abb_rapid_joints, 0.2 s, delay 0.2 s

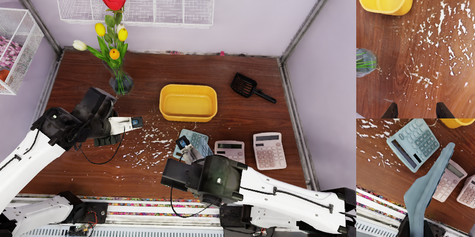R joints 75 77 81 -92 24 39, 115 -118 222, 37 -6 -93, 52 -81 26, 15. L joints -33 71 71 -64 -4 50, 249 157 205, 39 -18 -90, -92 -17 -36, 44. Camera -19 -35 840, 44 -1 -90, 2 -100 2
T_ROB_R: MoveAbsJ [74.8,76.8,80.6,-91.8,23.5,39.0], vmax, fine, tool0;
T_ROB_R: g_MoveTo 14.7;
T_ROB_L: MoveAbsJ [-33.1,71.1,71.0,-63.9,-4.4,49.9], vmax, fine, tool0;
T_ROB_L: g_MoveTo 44.4;

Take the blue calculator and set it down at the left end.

T_ROB_R: MoveAbsJ [58.2,75.5,87.4,-92.4,13.1,40.6], vmax, fine, tool0;
T_ROB_R: g_MoveTo 0.0;
T_ROB_L: MoveAbsJ [-37.4,70.1,72.6,-62.4,-5.2,42.0], vmax, fine, tool0;
T_ROB_L: g_MoveTo 45.7;
